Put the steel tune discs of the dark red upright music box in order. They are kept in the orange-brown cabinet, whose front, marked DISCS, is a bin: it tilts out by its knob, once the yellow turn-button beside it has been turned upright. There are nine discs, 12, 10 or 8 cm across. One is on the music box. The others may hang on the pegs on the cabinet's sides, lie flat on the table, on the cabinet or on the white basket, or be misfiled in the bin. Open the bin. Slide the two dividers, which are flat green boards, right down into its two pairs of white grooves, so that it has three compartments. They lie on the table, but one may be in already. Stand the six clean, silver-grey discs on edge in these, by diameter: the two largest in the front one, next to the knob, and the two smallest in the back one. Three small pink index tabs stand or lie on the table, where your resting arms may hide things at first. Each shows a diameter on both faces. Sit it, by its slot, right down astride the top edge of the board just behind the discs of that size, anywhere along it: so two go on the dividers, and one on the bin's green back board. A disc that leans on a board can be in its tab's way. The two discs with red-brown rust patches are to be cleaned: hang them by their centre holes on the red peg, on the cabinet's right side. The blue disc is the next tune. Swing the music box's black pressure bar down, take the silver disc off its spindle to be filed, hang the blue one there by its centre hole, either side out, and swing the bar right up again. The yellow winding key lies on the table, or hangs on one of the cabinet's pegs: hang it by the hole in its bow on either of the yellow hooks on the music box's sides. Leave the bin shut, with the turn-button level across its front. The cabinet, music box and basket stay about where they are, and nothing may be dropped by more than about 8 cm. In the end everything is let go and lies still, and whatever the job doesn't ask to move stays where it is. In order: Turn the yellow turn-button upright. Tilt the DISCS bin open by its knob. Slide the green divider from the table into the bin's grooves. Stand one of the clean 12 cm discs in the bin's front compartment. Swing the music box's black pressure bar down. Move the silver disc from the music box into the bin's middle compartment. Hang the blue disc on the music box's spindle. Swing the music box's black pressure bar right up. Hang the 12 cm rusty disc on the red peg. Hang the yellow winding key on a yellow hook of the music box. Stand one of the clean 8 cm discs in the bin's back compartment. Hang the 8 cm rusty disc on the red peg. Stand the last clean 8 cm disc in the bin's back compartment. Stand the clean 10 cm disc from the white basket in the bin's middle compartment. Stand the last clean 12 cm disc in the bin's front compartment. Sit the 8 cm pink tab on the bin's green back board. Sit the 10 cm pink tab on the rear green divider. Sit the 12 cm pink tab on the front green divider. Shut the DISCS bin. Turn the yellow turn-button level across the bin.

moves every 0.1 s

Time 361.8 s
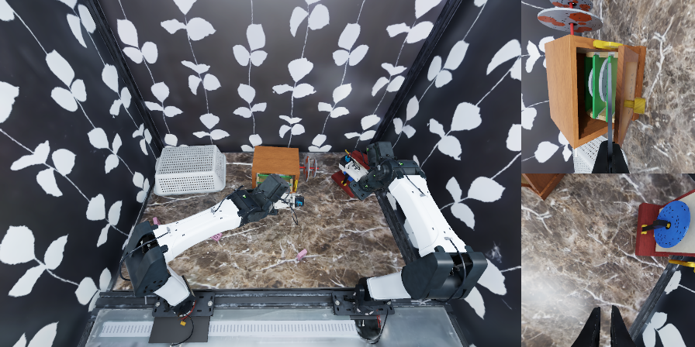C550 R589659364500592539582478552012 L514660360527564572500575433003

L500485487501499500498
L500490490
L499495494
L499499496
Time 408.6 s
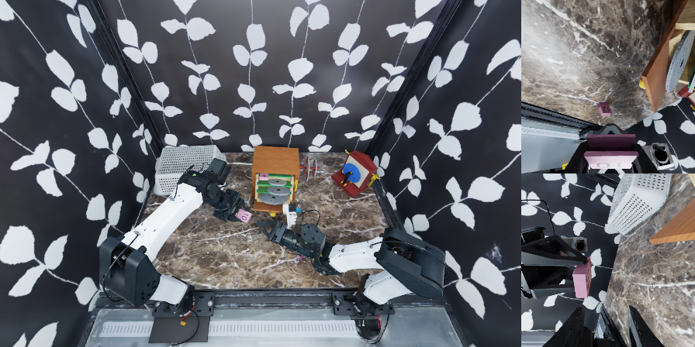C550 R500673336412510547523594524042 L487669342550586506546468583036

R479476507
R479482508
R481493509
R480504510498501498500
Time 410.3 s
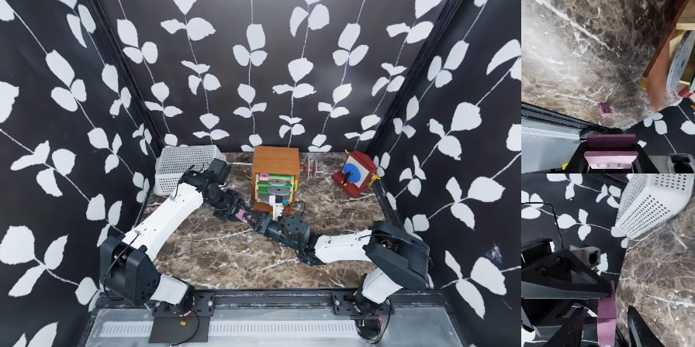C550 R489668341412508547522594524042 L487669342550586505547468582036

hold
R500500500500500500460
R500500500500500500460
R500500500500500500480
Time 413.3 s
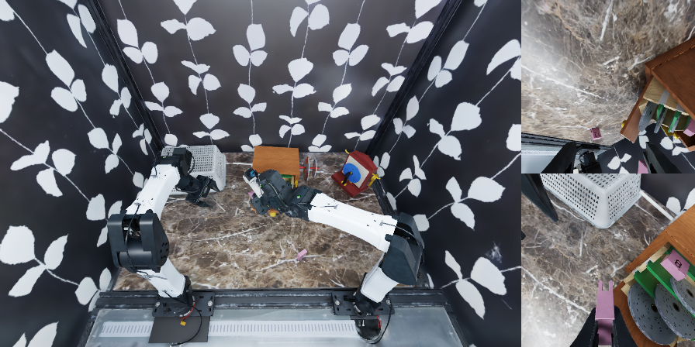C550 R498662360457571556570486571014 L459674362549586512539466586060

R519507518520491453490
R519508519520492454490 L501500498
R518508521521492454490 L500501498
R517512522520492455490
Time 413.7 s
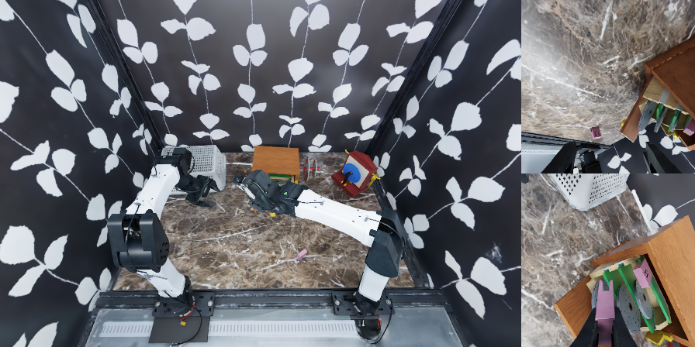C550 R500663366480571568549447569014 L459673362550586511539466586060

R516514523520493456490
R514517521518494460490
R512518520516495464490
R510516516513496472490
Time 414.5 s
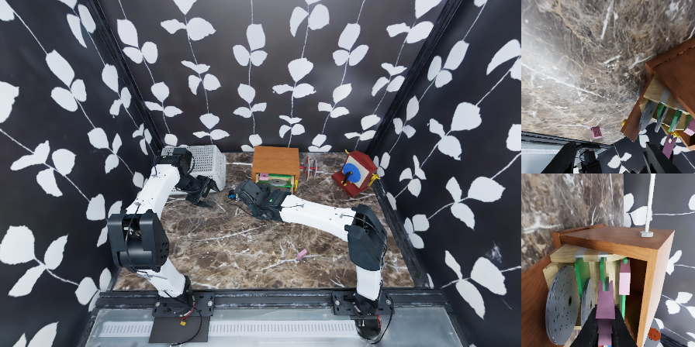C550 R504669374503557582508418557014 L459673362550586511539467586060

R508515512501502495490
R507514509500502496490
R508512508500502496490
R508511506500502497490
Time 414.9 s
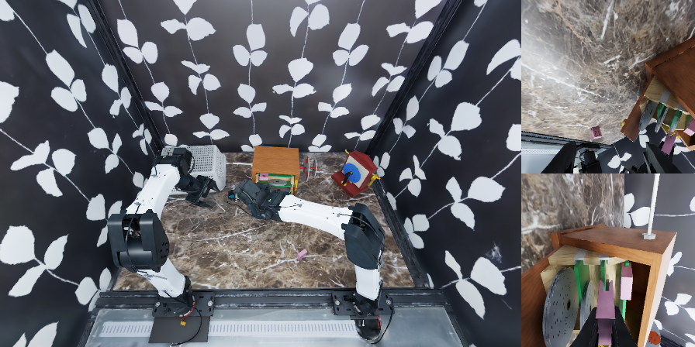C550 R503671375504557582507418557014 L459673362550586511539467586060

R507510505500502497490
R507510505500502497490
R508510505500502497490
R507509504500502497490
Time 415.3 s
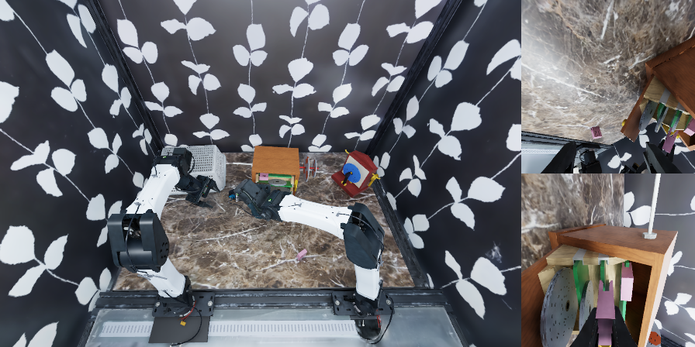C550 R504672376505557582506418557014 L459673362550586511539467586060

R506507502
R502504501
hold
hold
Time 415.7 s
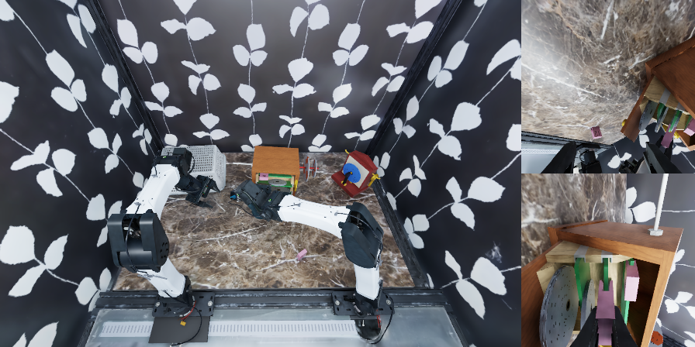C550 R505673376507557582505418556014 L459673362550586511539467586060

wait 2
R500502502
R501503504
R501504505
R501505505
R500504504
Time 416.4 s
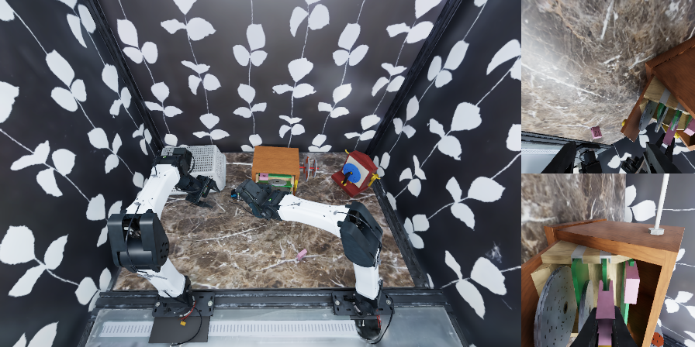C550 R506674378508556582506417556014 L459673362550586511539467586060

R499504503
R499503503
R499503502
R498503501
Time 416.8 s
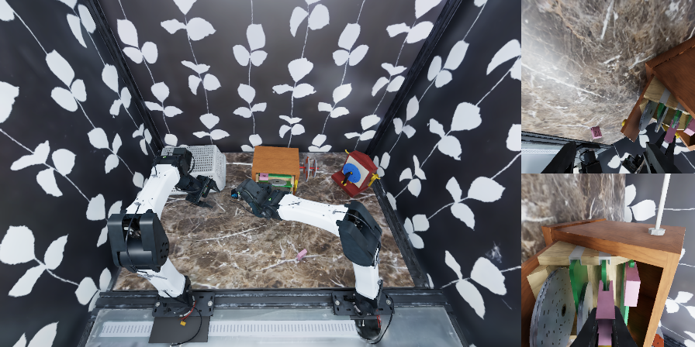C550 R506674379508556583505417556014 L459673362550586511539467586060

R498503500
R498503500
R498502499
R499502499
R499502499
R499502499
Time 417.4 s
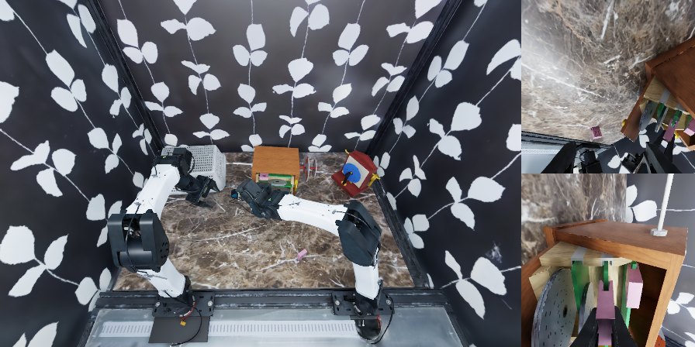C550 R506675379507556582505417556014 L459673362550586511539467586060

hold
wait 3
R500499501
R500500502
R500500503
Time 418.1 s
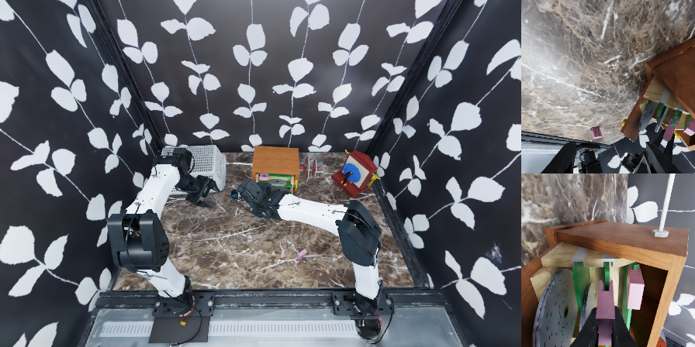C550 R506675379507557582505418557014 L459673362550586511539467586060

R499501503
R499502504
R498502504
R498502505
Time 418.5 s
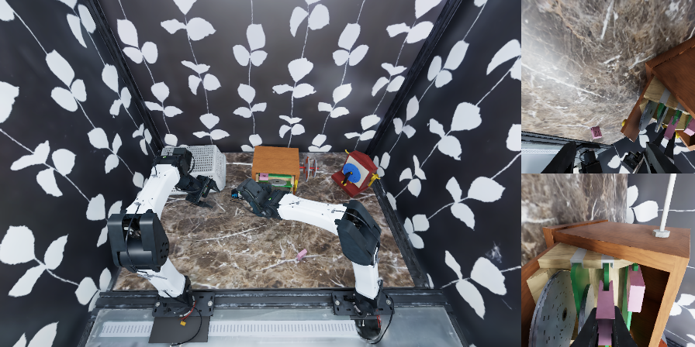C550 R506676380507557582506418557014 L459673362550586511539467586060

R498503506
R499505507
R499505507
R498504505
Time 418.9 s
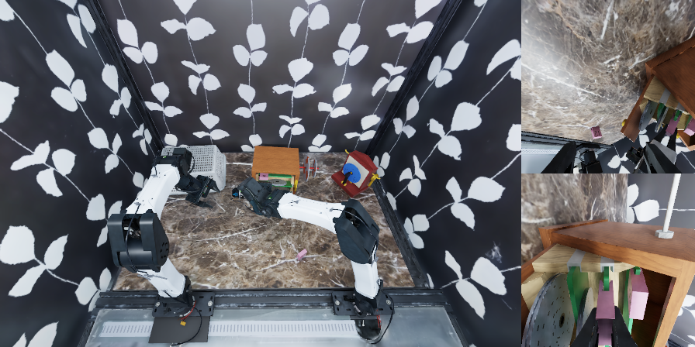C550 R506677382507557582506418556014 L459673362550586511539467586060

R498502503
R497501501
R497501501
R497501501
R497501501
R498501501
R497501501
R498501501
R498501501
R498501501
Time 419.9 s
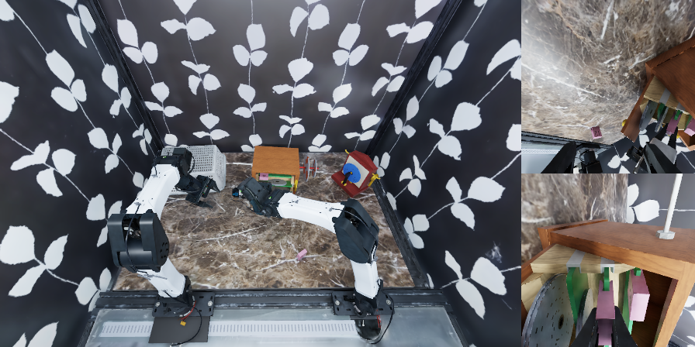C550 R506677382508556582505417556014 L459674362550586511539467586060

R498501500
hold
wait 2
R499501499500500500514
R500501499499500500509
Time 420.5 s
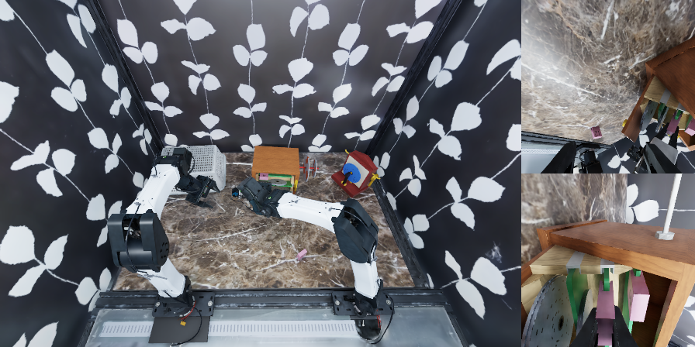C550 R506678382507557582505418556019 L459674362550586511539467586060

R501499494499500500507
R503491489
R504486479499501499500
R506482471498501498500
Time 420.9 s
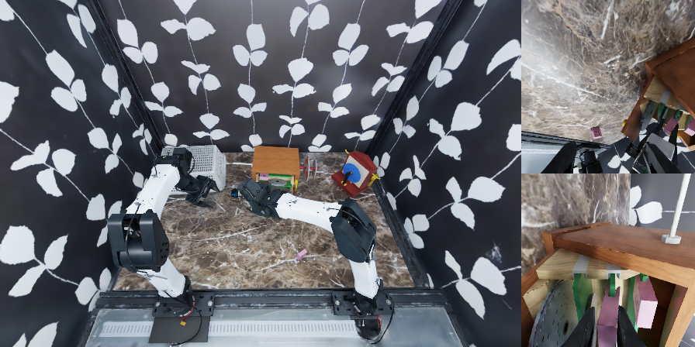C550 R505679382507557582506418557023 L459674362550586511539467586060

R507479456494497497500
R508477444490493496500
R525484433483487493500
R544492429476484491500
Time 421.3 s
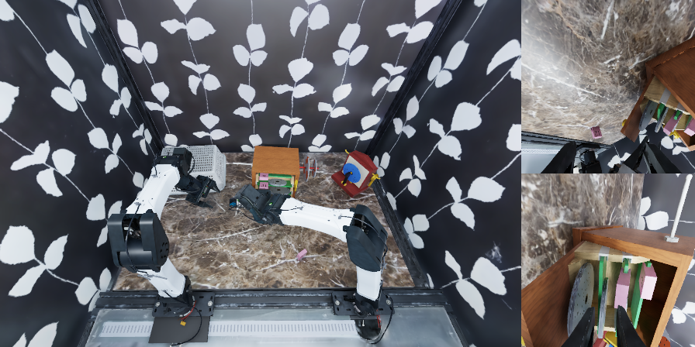C550 R506676367501566576498424566023 L459674362550586511539467586060

R558500429472483489500
R559503430470480489500
R558513430468478488500
R558521429465475487500
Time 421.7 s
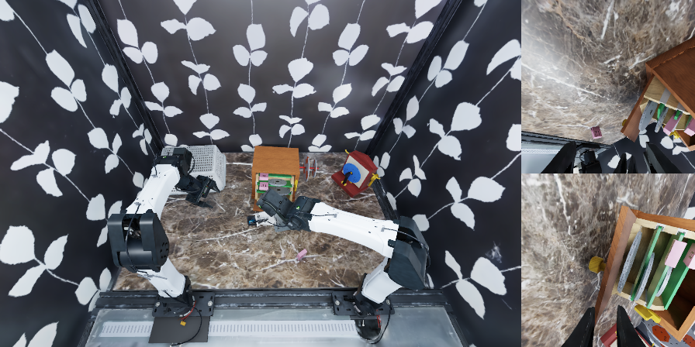C550 R520677349494584554480446582023 L459674362550586511539467586060

R556529430464474486500
R554534432463474487500
R549536438466476488500
R544536443468478489500
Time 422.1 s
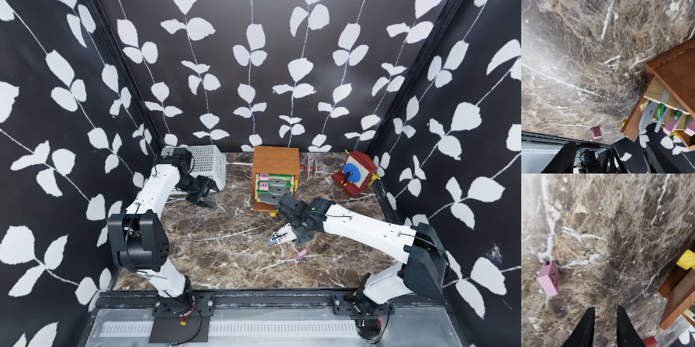C550 R534688333497597522458479588023 L459674362550586511539467586060

R536528453474482491500
R530520462480486492500
R522510472487490494500
R517505479491493495500
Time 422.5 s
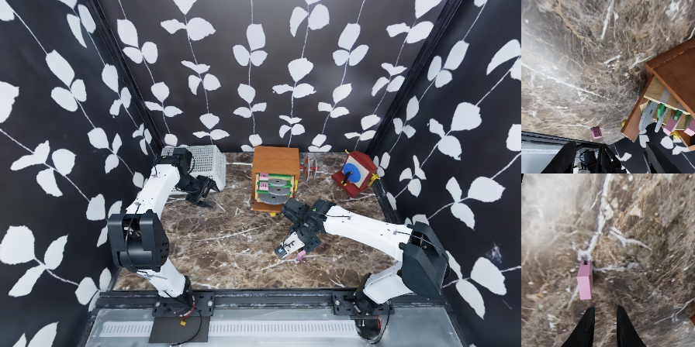C550 R539694326498600506447494585023 L459674362550586511539467586060

R515502484493496496500
R516502486494497495500
R516502486495498495500
R516502486495498495500
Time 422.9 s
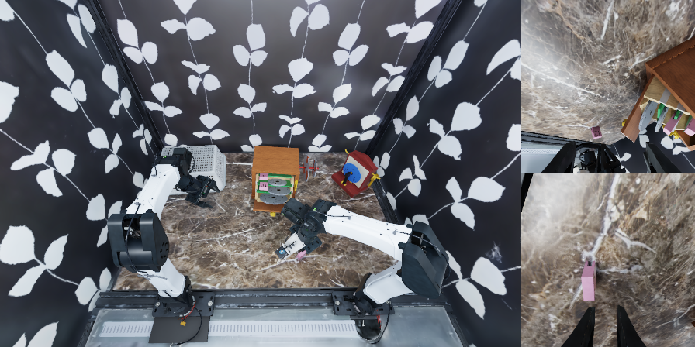C550 R540695325499600504445497584023 L459674362550586511539467586060

R514501487496499495500
R510498491498499497500
R505497496
R502497498
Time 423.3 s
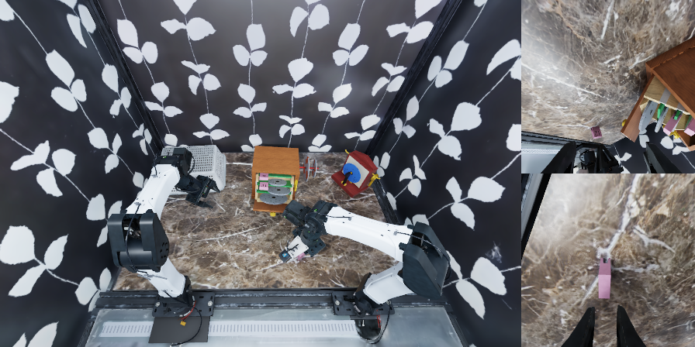C550 R543695322503600500445501583023 L459674362550586511539467586060

R500498500
hold
hold
hold
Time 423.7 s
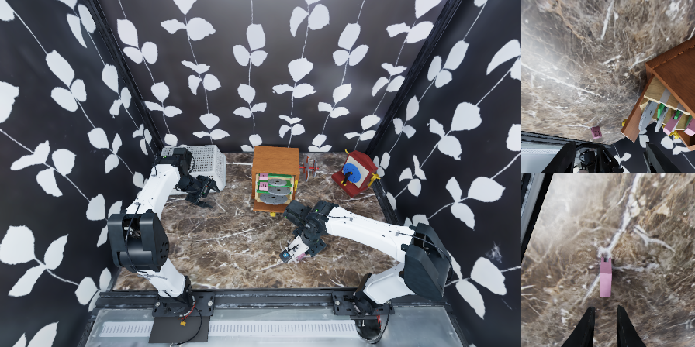C550 R543695322503600500444501583023 L459674362550586511539467586060

R498506503501501501514
R496512505502502502514
R496521504502502502509
R495526503502502502500
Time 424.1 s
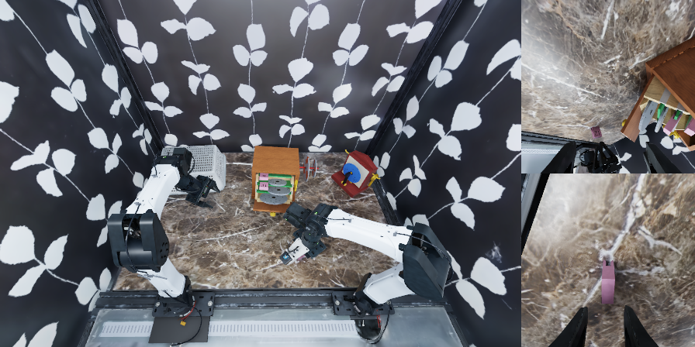C550 R544698321503600500445501583036 L459674362550586511539467586060

R495527503
R495526504
R495521505501502501500
R495518504
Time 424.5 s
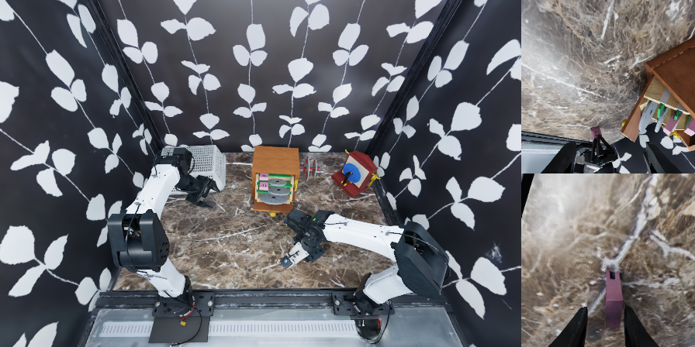C550 R544705321502600501445501583036 L459674362550586511539467586060

R495512505
R496508504
R496505504
R497505503
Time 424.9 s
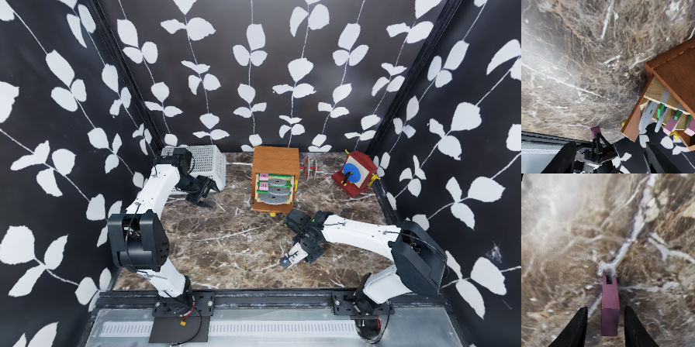C550 R544706321501600501445500583036 L459674362550586511539467586060

R498505502
R498505502
R498504501
R499502501
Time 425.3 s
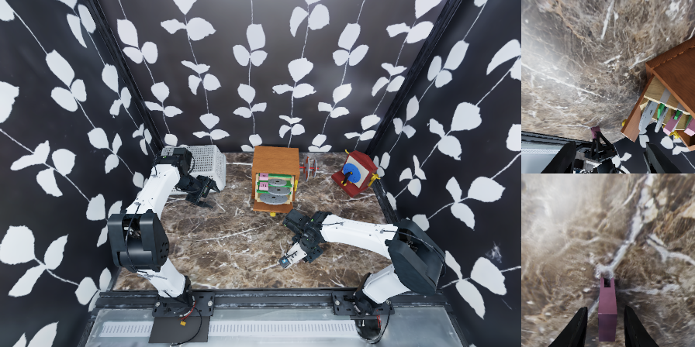C550 R543708322502600501446500584036 L459674362550586511539467586060

hold
hold
hold
R500500500500500499464
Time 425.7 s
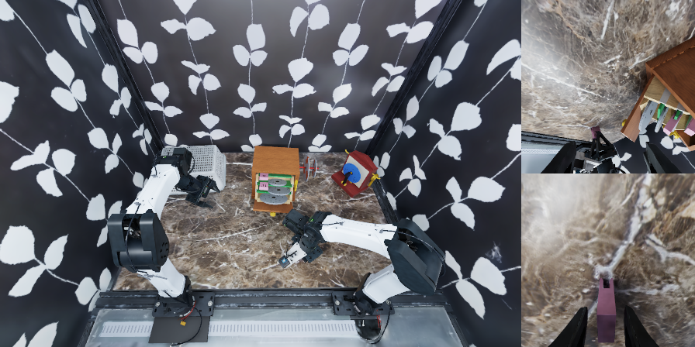C550 R543708322502600501446500584026 L459674362550586511539467586060

R500500500500500499464
R500500500500500499484
R501500500500500499488
R501500500500500499488
R501500500500500499488
R503500499499500498490
R504500497498500497490
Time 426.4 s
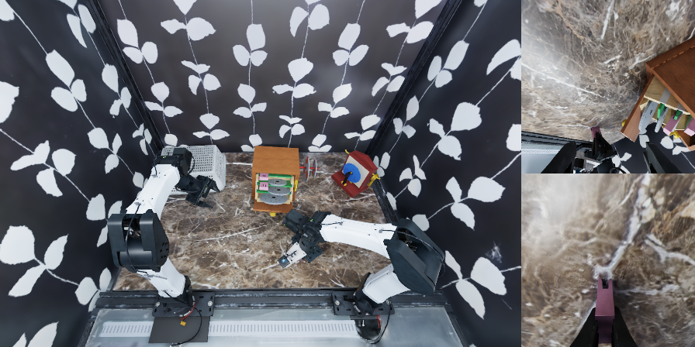C550 R543708322502600501446500584014 L459674362550586511539467586060

R504491501501502497490
R504483505503504497490
R494466519513507501490
R482451534523510506490
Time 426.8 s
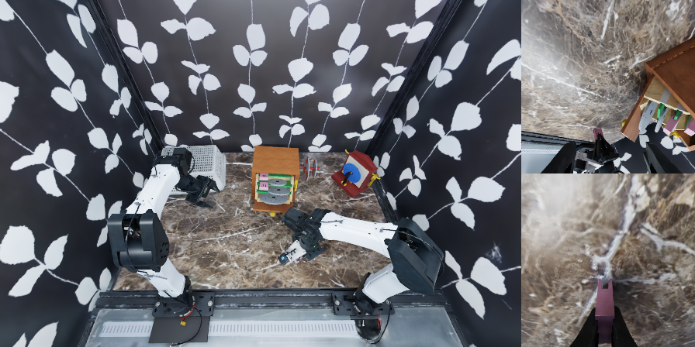C550 R543704324505600505450498587014 L459674362550586511539467586060

R471443542531512508490
R466441545535514509490
R459444542532513506490
R454444540530512505490
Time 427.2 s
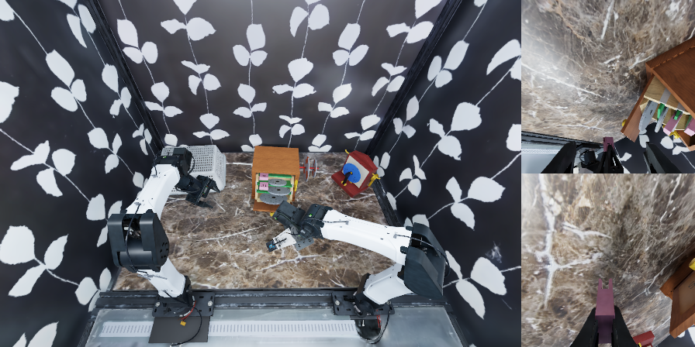C550 R532688335500594534459470586014 L459674362550586511539467586060

R446444541529511506490
R444447540528511506490
R450456541526513508490
R456464543526514510490
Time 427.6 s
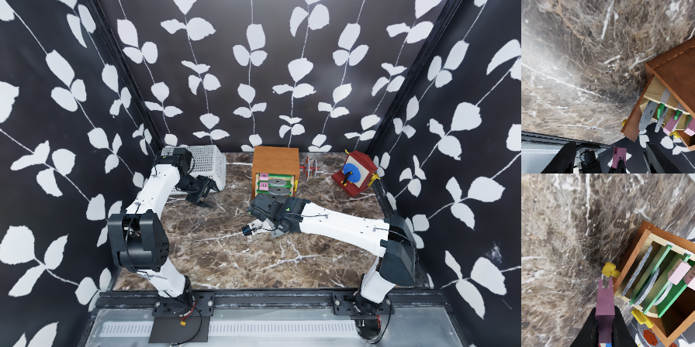C550 R513675346499583555468447579014 L459674362550586511539467586060

R469477543525516512490
R475485543524516513490
R480491542523516515490
R482494543523517517490
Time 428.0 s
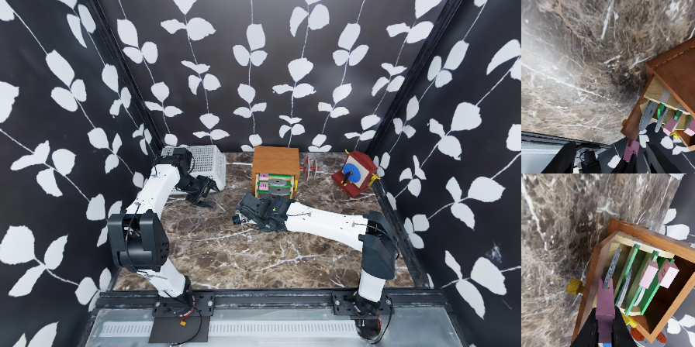C550 R507675356503572569481432571014 L459674362550586511539467586060

R488498541521516517490
R494504539519516515490
R498506534516514512490
R497504529514511511490
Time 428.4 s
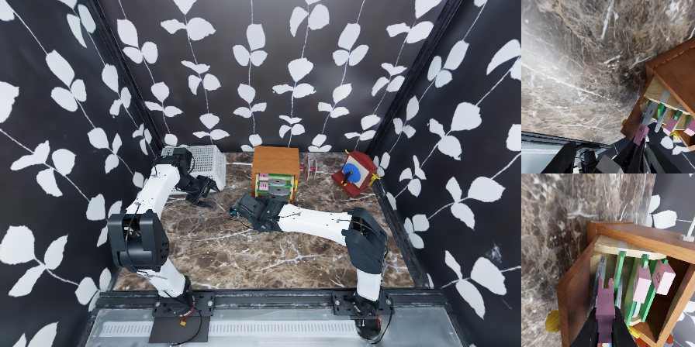C550 R505680365506563577495423563014 L459674362550586511539467586060

R497499524511508509490
R499496521509506508490
R500495520507505507490
R501495518506504505490
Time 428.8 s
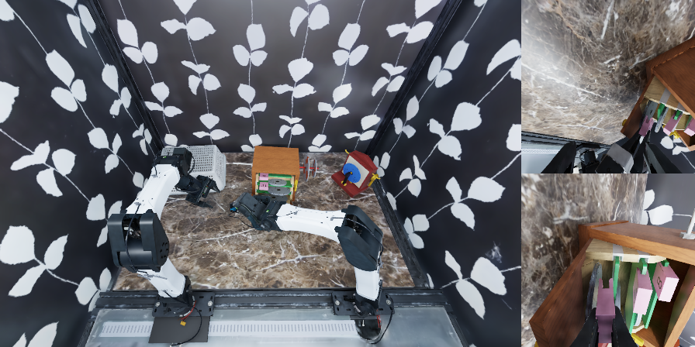C550 R505682369507560580501420560014 L459674362550586511539467586060

R501496513505503504490
R500495510505502503490
R499493508505502503490
R499493507505501503490
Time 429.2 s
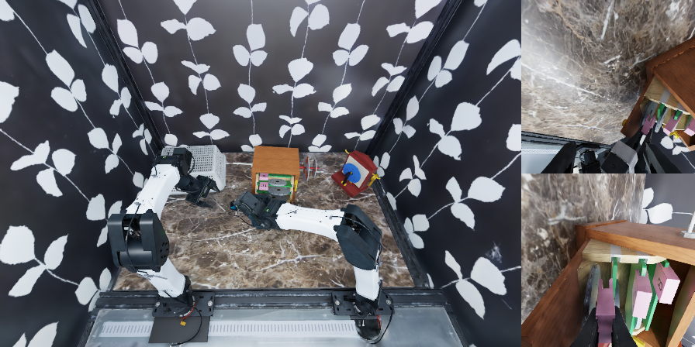C550 R505682370507560580502420560014 L459674362550586511539467586060

R499494507505501503490
R499494507505501502490
R500493506504502502490
R500493505503501502490
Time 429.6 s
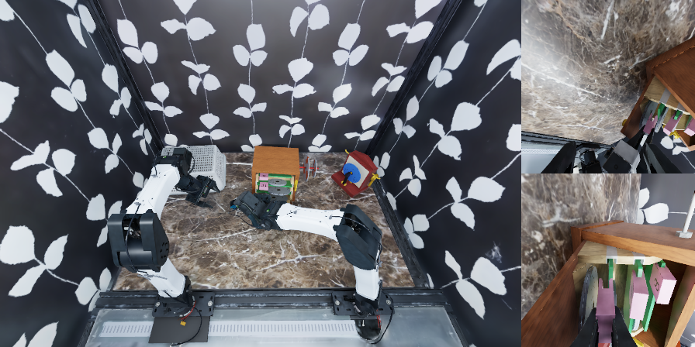C550 R505681372507558582504418557014 L459674362550586511539467586060

R500496503
R500497501
hold
hold
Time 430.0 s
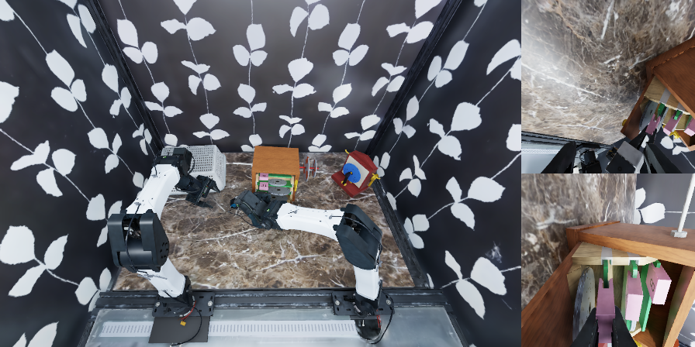C550 R505681372506557582505418556014 L459674362550586511539467586060

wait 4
R500498500
R499499502
R499500504
R499501505
R499502505
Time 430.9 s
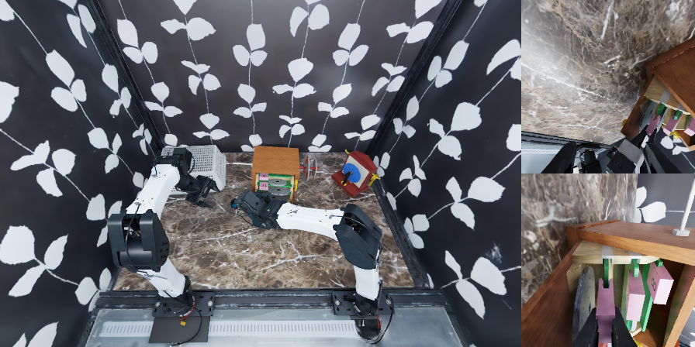C550 R505681373507557582504418556014 L459674362550586511539467586060

R498502505
R497503504
R496503503
R496504502
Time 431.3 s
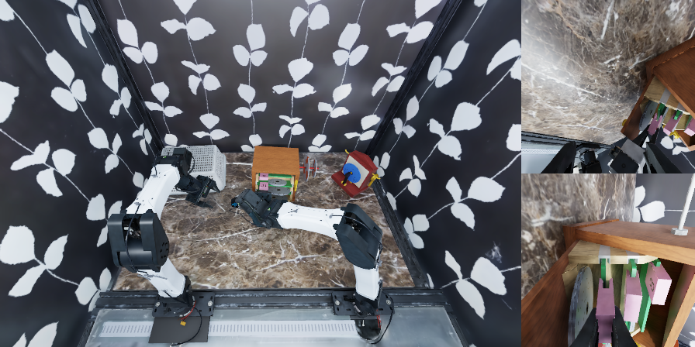C550 R506681374507556582505417556014 L459674362550586511539467586060

R496504502
R496504502
R496504502
R496504501
R497504501
R497503501
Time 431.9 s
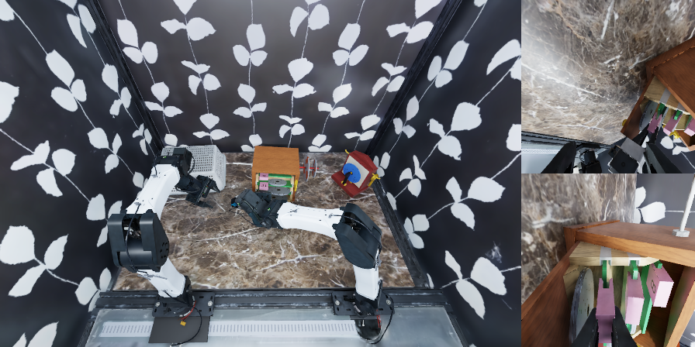C550 R505682374507556582505417556014 L459674362550586511539467586060

R498502501
hold
R498498501
R499497501
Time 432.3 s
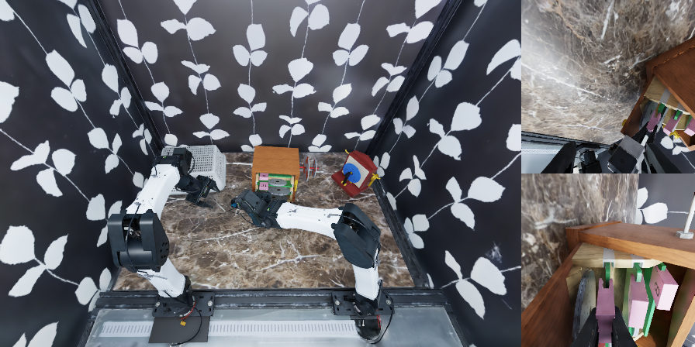C550 R505682374506557582505418557014 L459674362550586511539467586060

R499498501
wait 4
R500501501
R500501502
R500502503
R500502503
